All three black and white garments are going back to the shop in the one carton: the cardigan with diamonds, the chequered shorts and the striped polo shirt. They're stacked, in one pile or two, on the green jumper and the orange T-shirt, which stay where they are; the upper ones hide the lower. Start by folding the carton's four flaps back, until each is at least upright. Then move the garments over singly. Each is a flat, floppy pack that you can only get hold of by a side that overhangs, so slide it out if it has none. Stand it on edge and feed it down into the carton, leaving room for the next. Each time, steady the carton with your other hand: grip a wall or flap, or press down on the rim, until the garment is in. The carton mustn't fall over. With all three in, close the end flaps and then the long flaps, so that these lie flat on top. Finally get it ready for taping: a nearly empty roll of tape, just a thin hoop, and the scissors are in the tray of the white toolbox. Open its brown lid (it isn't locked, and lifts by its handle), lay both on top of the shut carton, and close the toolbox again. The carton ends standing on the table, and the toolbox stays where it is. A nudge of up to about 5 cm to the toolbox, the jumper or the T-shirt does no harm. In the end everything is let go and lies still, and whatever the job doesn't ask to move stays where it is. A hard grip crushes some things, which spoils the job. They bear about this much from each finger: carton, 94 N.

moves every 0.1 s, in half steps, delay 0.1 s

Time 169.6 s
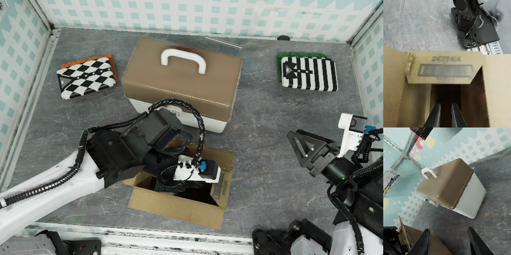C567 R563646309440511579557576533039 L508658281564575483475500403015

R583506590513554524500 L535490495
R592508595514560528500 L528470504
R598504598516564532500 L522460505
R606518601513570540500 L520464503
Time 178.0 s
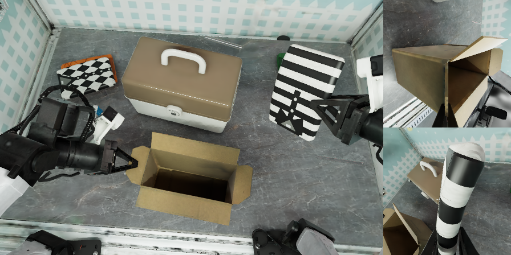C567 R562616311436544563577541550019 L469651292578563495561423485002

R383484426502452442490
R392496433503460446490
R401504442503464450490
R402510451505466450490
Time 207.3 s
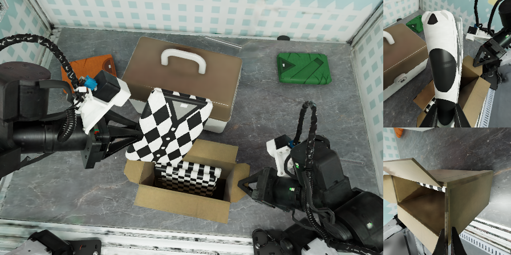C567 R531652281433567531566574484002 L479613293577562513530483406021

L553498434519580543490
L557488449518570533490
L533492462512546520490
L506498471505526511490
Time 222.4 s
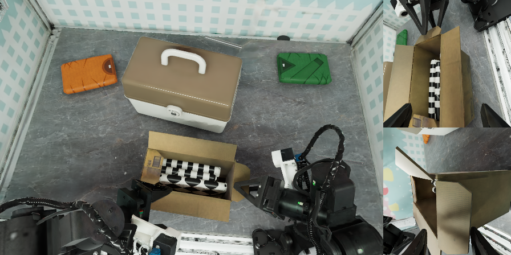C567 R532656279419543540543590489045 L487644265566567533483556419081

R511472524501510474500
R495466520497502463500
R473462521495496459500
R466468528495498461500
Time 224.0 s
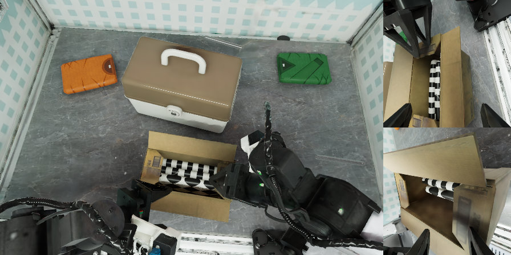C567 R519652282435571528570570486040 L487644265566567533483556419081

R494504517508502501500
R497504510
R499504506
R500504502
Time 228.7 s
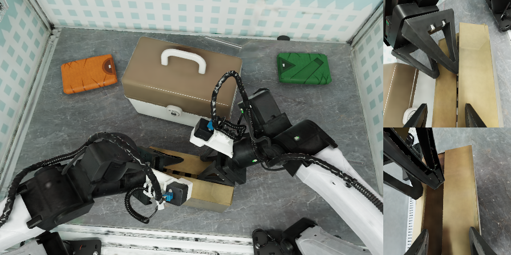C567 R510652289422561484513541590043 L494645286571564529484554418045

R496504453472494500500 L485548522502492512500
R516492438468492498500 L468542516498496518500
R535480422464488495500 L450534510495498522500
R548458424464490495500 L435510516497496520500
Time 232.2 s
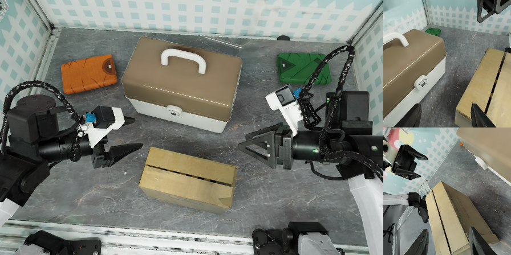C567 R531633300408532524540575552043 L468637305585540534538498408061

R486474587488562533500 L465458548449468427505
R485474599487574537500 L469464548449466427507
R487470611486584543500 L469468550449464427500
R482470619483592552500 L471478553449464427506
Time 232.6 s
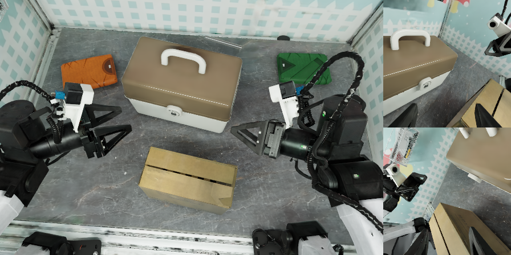C567 R527634307412525541541584536043 L463636312588524542548463420069

R480470622482598558500 L470486561449462429500
R478474622480602560500 L469496567447458428507
R480476622478606562500 L469498568447456428505
R486484621476608559500 L471504569447454428507
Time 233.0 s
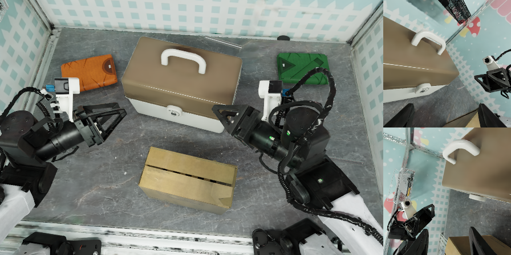C567 R518636319428519567533594509043 L459639320584511553543428446077

R489490618476610557500 L475510567447454428505
R483468613485606554500 L479518566447454428507
R474456607489600553500 L481524564447454430505
R472450593496582546500 L486522557455460442506
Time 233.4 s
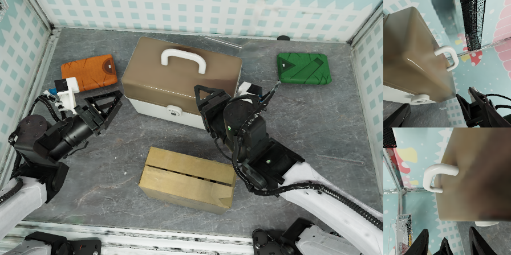C567 R506642336462526589512597477043 L457646330573505568521404484087

R472454577499568538500 L491518549462466451500
R496470546503548527500 L492504533478476467500
R511484522502532516500 L491490521491484479500
R523496507503522508500 L492478515502488486500
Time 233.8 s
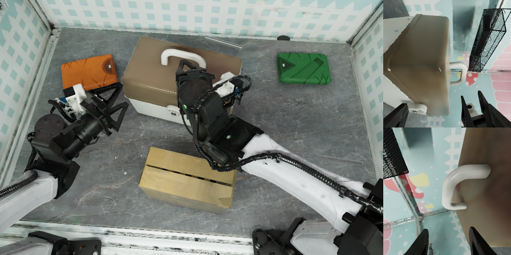C567 R500637345478523595494597475043 L457651335566507575506400503090

R518496504503516506500 L494476511505492491500
R514494504505514505500 L497478510507494495500
R512494504503512504500 L499482508506494497500
R510494501504510503500 L499484506506496497500
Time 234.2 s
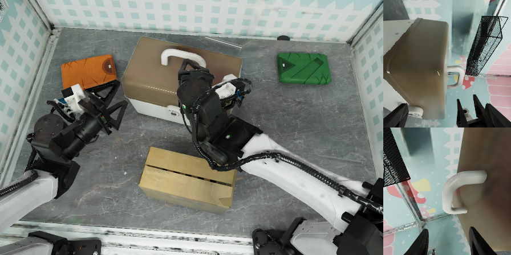C567 R502637346483523596491596475043 L456650336563504577502400504090

R504496501504506503500 L499490504
L500496502
hold
hold
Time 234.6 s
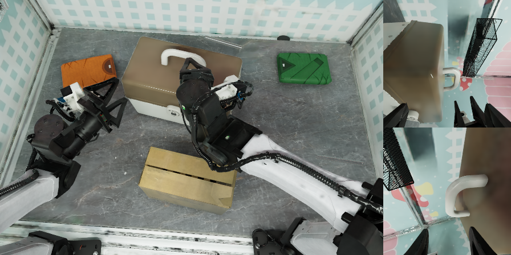C567 R502636346486522597489597477043 L456649336562502578501400502090

hold
R498506500
R498506500
R498508500
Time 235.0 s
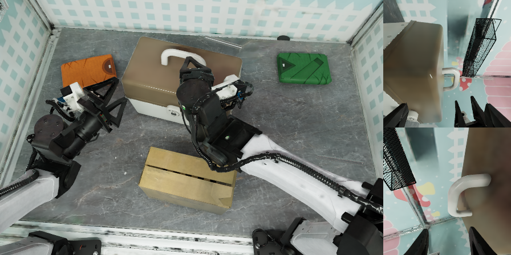C567 R502635346486521597488597478043 L456648336562502578501400501090

R498506500
R498506500
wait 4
R493506523
R486510547498498502500
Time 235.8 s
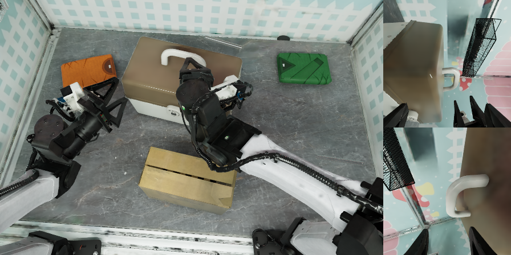C567 R502636346486521597489597477043 L456648336562502578501400501090

R483514564
R486502573
R491500565497498504500
R492508559494498501500
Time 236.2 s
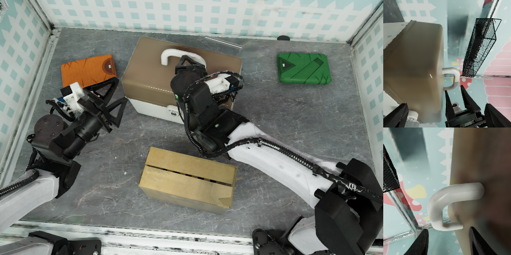C567 R499644356486526596491596472043 L456648336562502578501400501090

R496498546486496502500
R504492533478496501500
R510478532471498506500
R514472534467500508500
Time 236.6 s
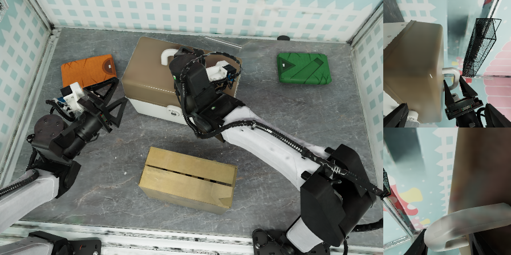C567 R499643363484533593490593466043 L456648336562502578501400501090

R516464547470502510500
R517456555476504513500
R515462538486504512500
R512472518493502509500
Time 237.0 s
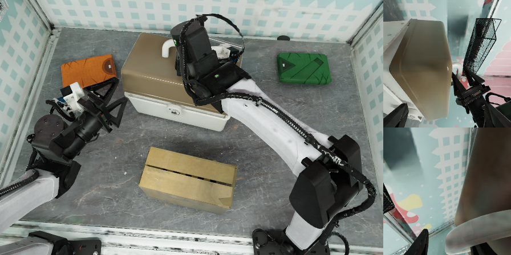C567 R500639371484543589486588455043 L456648336562502578501400501090

R508480501497500506500
R508480501
R506476501
R506476501
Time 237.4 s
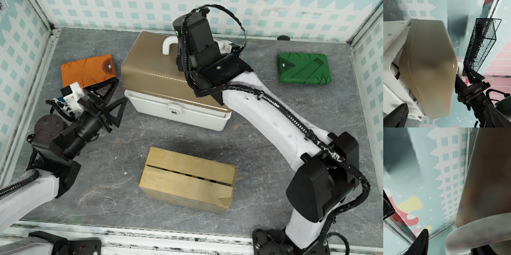C567 R500639372483545588485587452043 L456648336562502578501400501090

R506476503503502504500
R505476505503502504500
R505478505505502505500
R505478505505502505500
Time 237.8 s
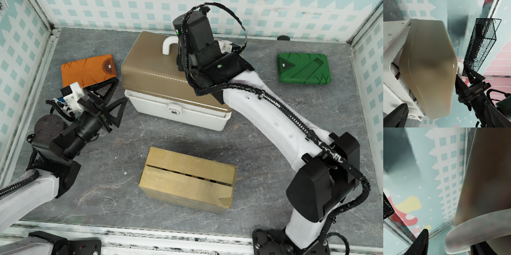C567 R501638371483546587485586451043 L456648336562502578501400501090

R503480504506502503500
R501482504506502503500
R501482504506502503500
R502484502506502503500
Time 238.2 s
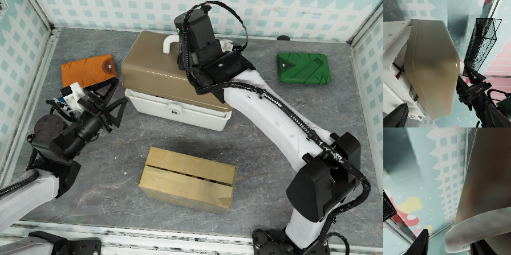C567 R501638372483546587484586451043 L456648336562502578501400502090

R502486502
R500486502
R500486502
R500488500
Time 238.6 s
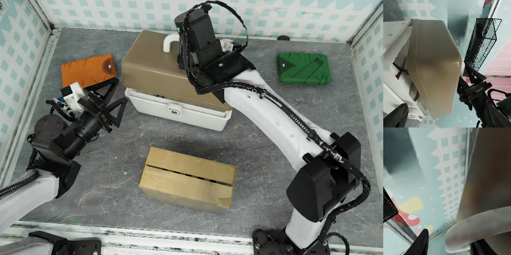C567 R501637372483545588483586452043 L456648336562502578501400502090

R500490500
R498492498
R498494498
R498494498
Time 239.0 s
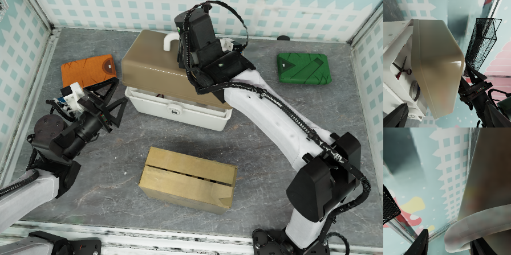C567 R501636372484544588483587453043 L456648336562502578501400502090

R500496498
R500496498
R500496498
hold
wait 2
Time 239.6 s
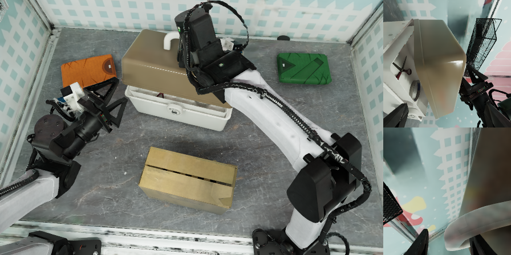C567 R501636372484544589482587454043 L456648336562502578501400502090

hold
R500504498
R500504498
R500504498
R500504498 L510502519500498500500
R500504498 L519504537500496500500
R500504500 L530500550
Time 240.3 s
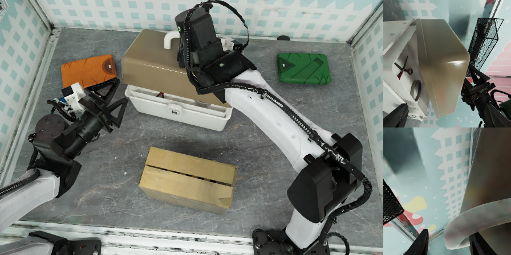C567 R501635372484543589482587454043 L457650337562504578502400503090

R500504498 L531486555506496499500
R500504498 L529476554508496499500
R500504498 L529478552506496499500
R500504500 L521470539508498497500
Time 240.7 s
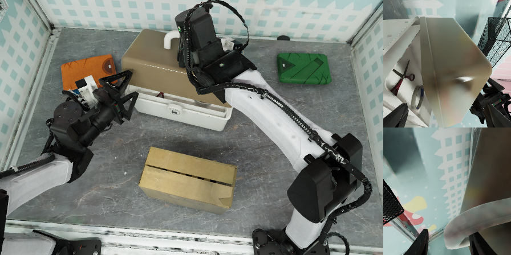C567 R501635372484543589482587454043 L464652346562506578503400505090

R500506500 L515466526508498497500
R500506500 L504470515506498497500
R500506500 L501476510
R500506500498500498520 L499484508
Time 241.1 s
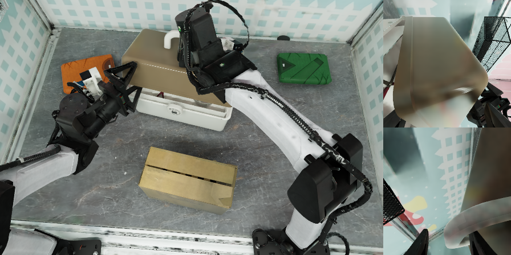C567 R501635372484543589482587454043 L466650348562504578502400503090

R500506500498500498520 L499488506
R498510500496500497511 L499488506
R500516500 L499488506
R500518502 L499492504
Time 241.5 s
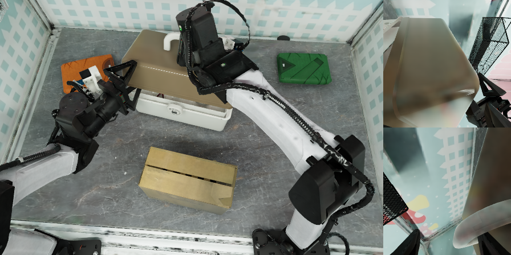C567 R502634372483542589481588455063 L466648349562503578502400502090

R500518502
R498516500
R498516502
R500516502
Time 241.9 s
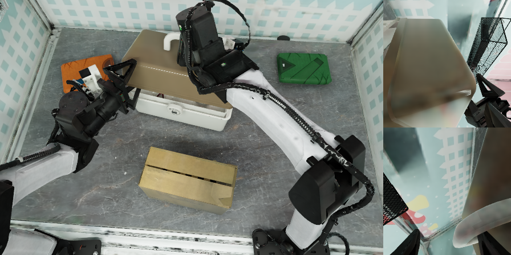C567 R502633372483542589482587455063 L466648349562503579502400502090

R499518504
R497516504
R498516502
R500512502
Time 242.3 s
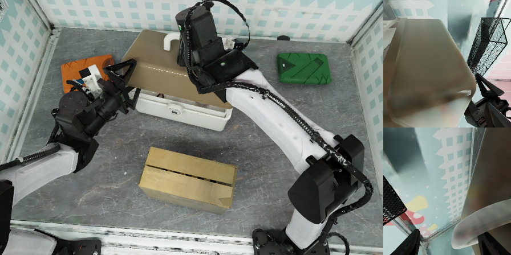C567 R501635372484544589482587454063 L466648349562503579502400502090

R502506500
hold
hold
R500504498
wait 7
R509496479498502498507
R518488458496502497507
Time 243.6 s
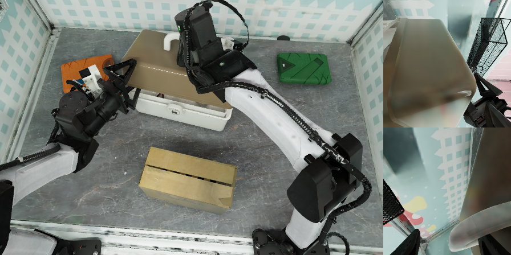C567 R502636372484544588483587453066 L466648349562503579502400502090

R524476426496496487500
R524450398498488482500
R521446384499470462496 L500494498
R521454384497458443500 L500494498
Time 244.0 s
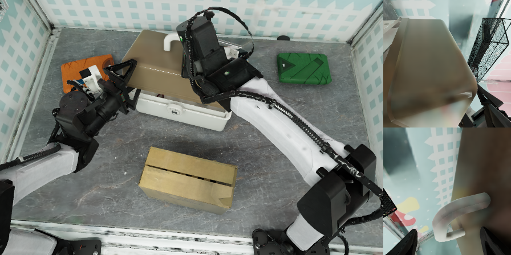C567 R504634360484549586492586450068 L466649349562503579502400503090

R523472388496448427491 L503498508487500504500
R521490388493442418493 L506502517473500508500
R520496392493438414491 L508478531468500510500
R522492398497434415494 L509460536468500510500
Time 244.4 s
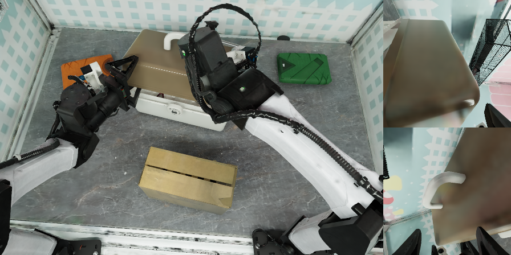C567 R506632345481558579535580451057 L467647353562510578504401510090

R529494415501434417491 L511452540466500510495
R536496428503432418494 L513454542464502509495
R551514448503434418492 L512474548460500511490
R562534460501434413494 L511500554454500512492
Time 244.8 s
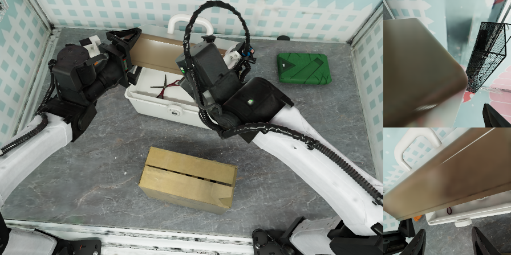C567 R508633335480565573572561465048 L470632361561516577506401516084

R573554469499438415491 L511524556448500513491
R576558478499440417494 L511530556446502515494
R571548483497452433493 L511530556450502514495
R561536484497460445495 L513528554452502512500
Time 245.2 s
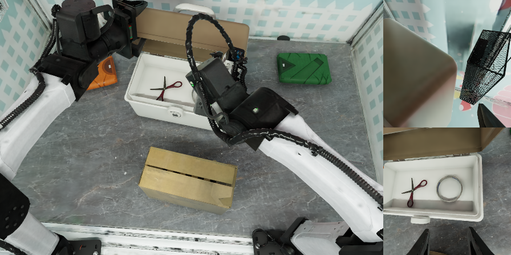C567 R518644330488575565596524489038 L473624375560530575510405530073

R538512489500474468500 L513516552465502507500
R523496491504484482500 L514502550477502505500
R511482495507492495500 L507506525484504502500
R508480497506496499500 L502512502486504500500
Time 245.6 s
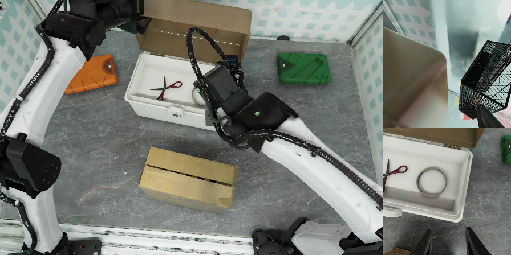C567 R523650329494579562600506502035 L476622387558539571512409540072

R506478499506498501500 L491504464492504499500
R504480499 L484496441498502498500
R504482499 L473512396499508508500
R502488500 L467502365504516517500
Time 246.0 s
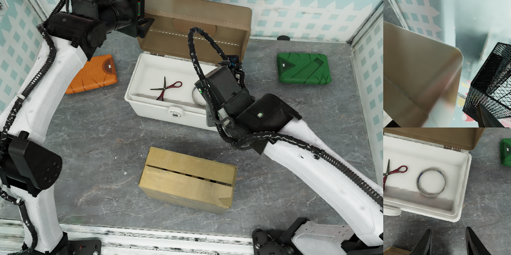C567 R524648328494577563600505504035 L475628382558545568514412546072

R500494500 L470492377516532534495
L474496404526546550495
L477522430528556566492
L472564436520558577494
